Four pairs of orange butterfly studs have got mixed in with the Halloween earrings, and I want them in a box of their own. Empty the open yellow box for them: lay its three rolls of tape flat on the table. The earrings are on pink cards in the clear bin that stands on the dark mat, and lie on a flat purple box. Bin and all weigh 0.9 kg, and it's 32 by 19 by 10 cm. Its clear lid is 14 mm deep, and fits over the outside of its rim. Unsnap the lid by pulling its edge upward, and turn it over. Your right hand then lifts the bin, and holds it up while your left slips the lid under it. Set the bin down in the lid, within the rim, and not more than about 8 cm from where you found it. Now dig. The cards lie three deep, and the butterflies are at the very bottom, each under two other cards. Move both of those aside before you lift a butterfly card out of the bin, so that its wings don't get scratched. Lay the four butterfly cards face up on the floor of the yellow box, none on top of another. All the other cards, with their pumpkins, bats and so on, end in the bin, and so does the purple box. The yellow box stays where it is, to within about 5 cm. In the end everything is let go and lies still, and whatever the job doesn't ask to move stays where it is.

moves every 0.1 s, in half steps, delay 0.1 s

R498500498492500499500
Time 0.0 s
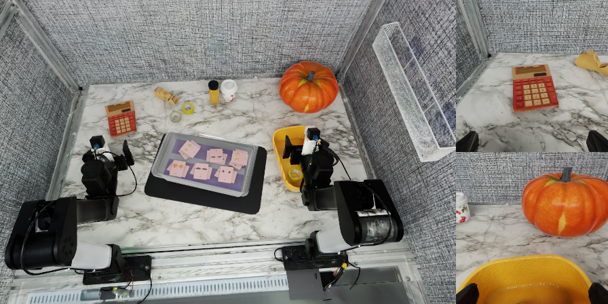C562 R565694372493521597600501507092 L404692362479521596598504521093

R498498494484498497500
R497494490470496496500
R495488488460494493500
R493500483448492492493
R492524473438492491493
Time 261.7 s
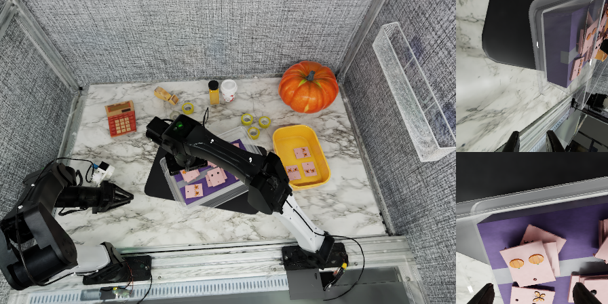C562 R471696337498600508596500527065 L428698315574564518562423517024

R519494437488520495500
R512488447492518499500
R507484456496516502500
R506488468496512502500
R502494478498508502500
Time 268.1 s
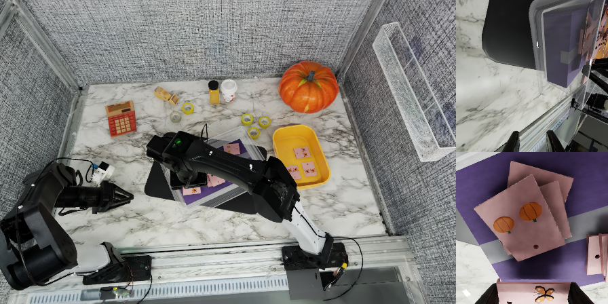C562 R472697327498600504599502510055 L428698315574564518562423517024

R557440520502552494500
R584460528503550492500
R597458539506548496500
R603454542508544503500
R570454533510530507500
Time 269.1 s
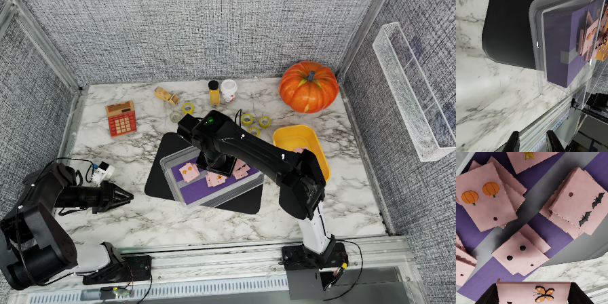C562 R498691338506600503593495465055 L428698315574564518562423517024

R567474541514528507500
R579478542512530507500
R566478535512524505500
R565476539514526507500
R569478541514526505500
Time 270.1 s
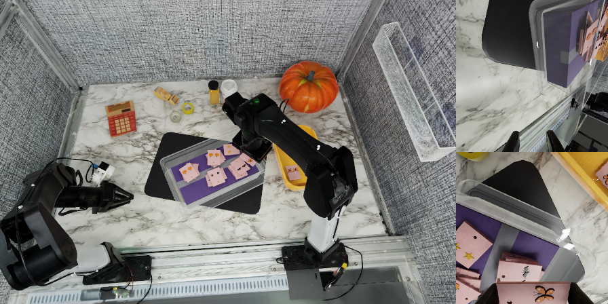C562 R523690351507600506577498437055 L428698315574564518562423517024

R570482533512524503500
R570482533512524503500
R570482533512524503500
R581484538512530503500
R568484531512524501500
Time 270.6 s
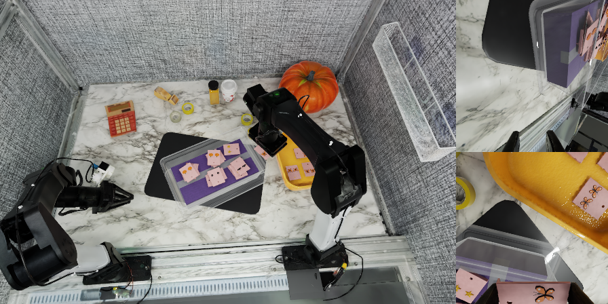C562 R537691358508599506564500423055 L428698315574564518562423517024

R566490529512524501500
R568496529512524501500
R580502536512530501500
R566498529512524501500
R556516528512528501500
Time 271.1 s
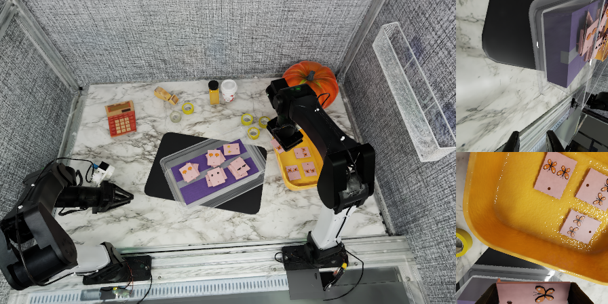C562 R551692364509599507550502413055 L428698315574564518562423517024

R550538526512532499500
R545538521510530499500
R537554521510534499500
R523564518512534499500
R515568513510532499500
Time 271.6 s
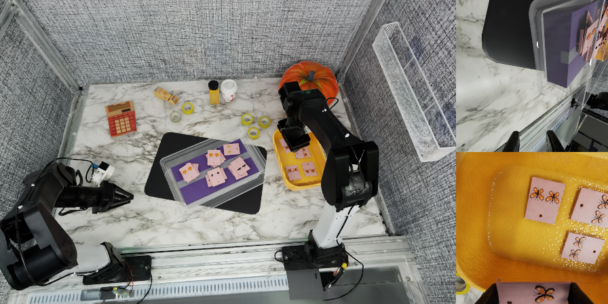C562 R556701366511599508534504406055 L428698315574564518562423517024

R511562513510528499500
R509548519512524499500
R509540517510520499500
R509530513508514499500
R509526511506510498500
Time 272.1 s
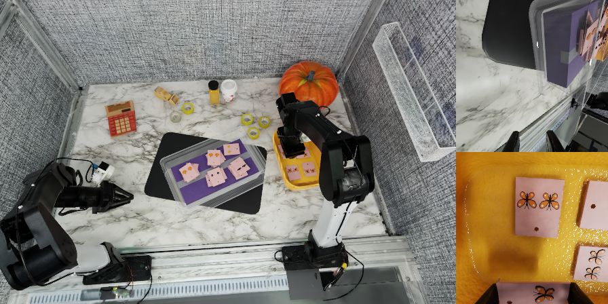C562 R557712367512599508521506402055 L428698315574564518562423517024

R510522507506506498500
R510522505506504498500
R510518503504504498500
R510518503
R510518503
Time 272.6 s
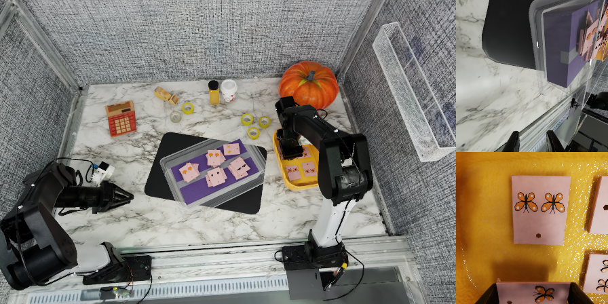C562 R557715368512599510520507402055 L428698315574564518562423517024

R510516501
R510514499
R510510501
R510508501
R510506499
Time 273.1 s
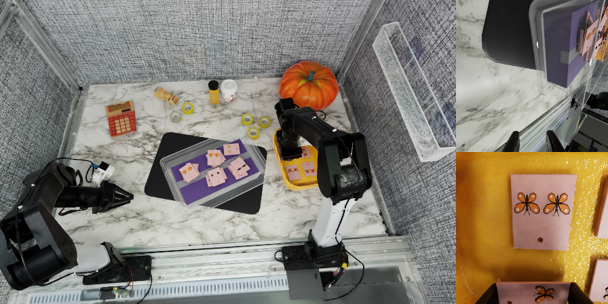C562 R557717368512599510519508402055 L428698315574564518562423517024

R510504499
R512504497
R510504497
R510502499
R506498500
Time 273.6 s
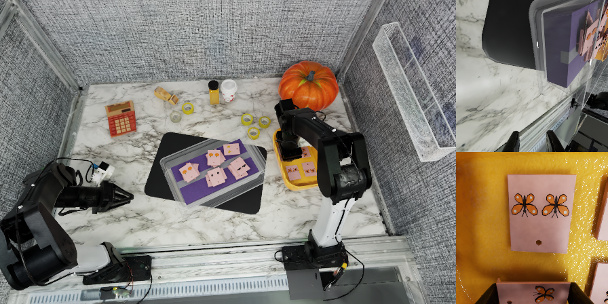C562 R557718367512599510519507402055 L428698315574564518562423517024

R504496502
R504498500
R504496500
R502496500
R500496502
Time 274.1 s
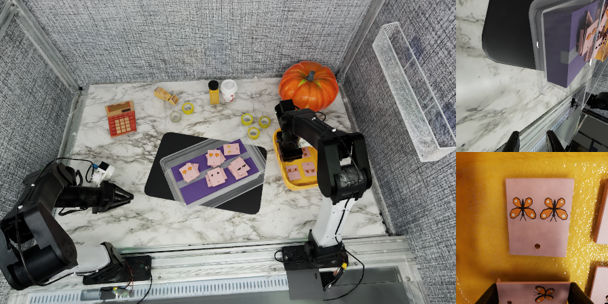C562 R558718367513599510519508402055 L428698315574564518562423517024

R500496502
R498496502
R500496502
R500496502
R498496502
R498496502
R500496502
R500496502
R500496502
R500496502
R500496502
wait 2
R500496500500500500514
R500496500500500500508
R498498500
R498498500
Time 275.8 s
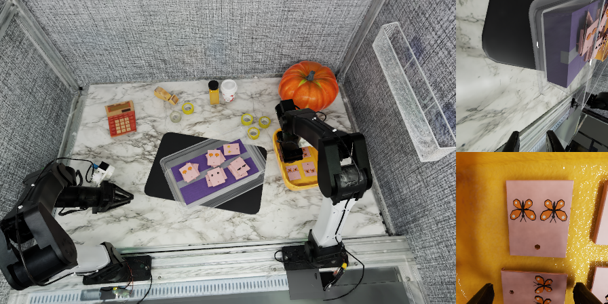C562 R558718367513599510519508402064 L428698315574564518562423517024

hold
hold
hold
R500478500
R500454500
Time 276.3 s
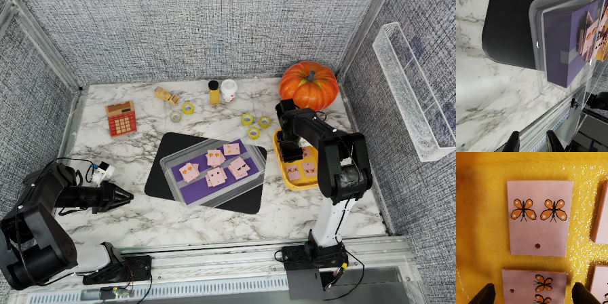C562 R558717367513599510519507402064 L428698315574564518562423517024

R498416502
R500390498
R501392490
R503404480494500498500
R506432474488500497500
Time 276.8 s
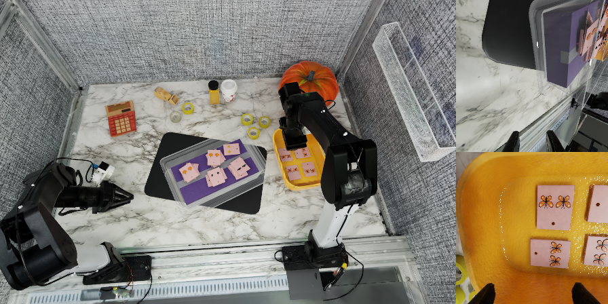C562 R557697371511598516519514403064 L428698315574564518562423517024

R506450474488500497500
R506468478488500497500
R505482480490500497500
R505494486492500497500
R503502490494500498500
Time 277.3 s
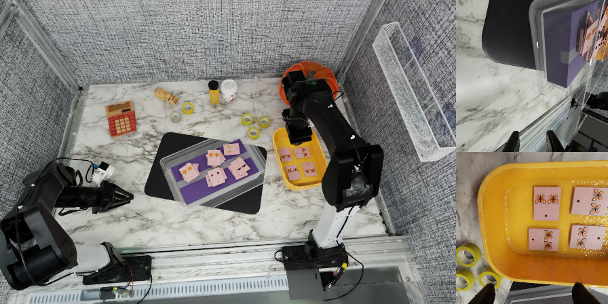C562 R557688369512599512519510402064 L428698315574564518562423517024

R502506494
R502504498
R502504500
R502504500
R502504500
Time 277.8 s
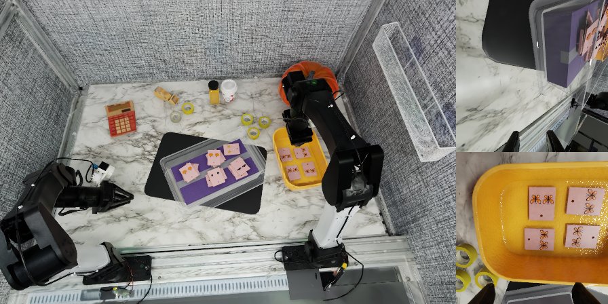C562 R557688368513599511519509402064 L428698315574564518562423517024

R500504500
R500504500
R500504500
R500504500
R500504500
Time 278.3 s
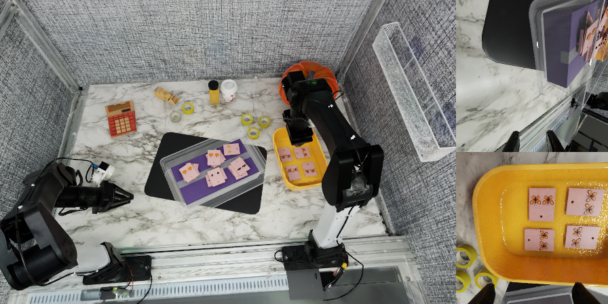C562 R558688368513599511519509402064 L428698315574564518562423517024

R500504500
R500504500
R500504500
R500504500
R500504500
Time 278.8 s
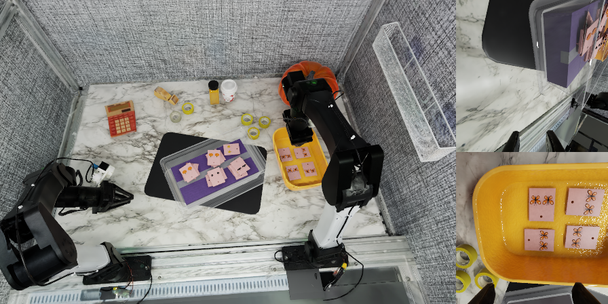C562 R558688368513599511519509402064 L428698315574564518562423517024

R500504500
R500504500
hold
hold
hold
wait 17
done
